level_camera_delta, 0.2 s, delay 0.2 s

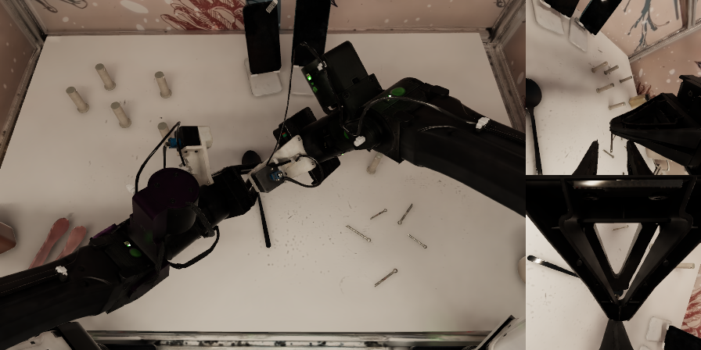R 18 542 295, -61 78 12, -50 -50 70, 2. L -14 537 273, 65 31 69, 56 -81 -16, 25. Camera 700, -1 90 44, 100 1 0

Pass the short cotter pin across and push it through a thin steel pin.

R499499500500500500498 L500499500502500499499
